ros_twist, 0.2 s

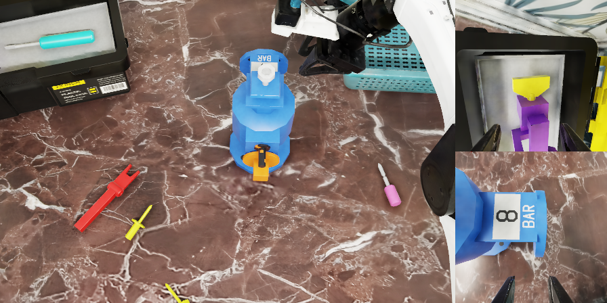R 480 -115 135, 3 55 -83, 100 -5 0, 35. L 498 435 163, 24 26 -93, 93 22 31, 60. Camera 7 -2 857, 41 1 -91, 0 -100 -1

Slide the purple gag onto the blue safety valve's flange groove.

right_twist: {linear: {x: 0.000, y: 0.000, z: 0.000}, angular: {x: 0.00, y: 0.00, z: 0.00}}
right_gripper: {position: 0.034}
left_twist: {linear: {x: 0.007, y: 0.000, z: -0.026}, angular: {x: 0.00, y: 0.01, z: 0.00}}
left_gripper: {position: 0.060}
